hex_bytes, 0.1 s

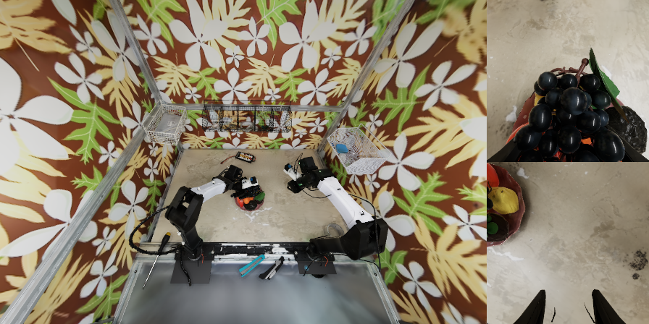R 278 719 418, -20 92 34, 82 -4 57, 49. L 46 790 425, 72 68 10, 9 5 -99, 67. Camera 885, 0 77 63, 100 0 0

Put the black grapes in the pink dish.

8008008008008008007C57FB7F87F9800800800BA1
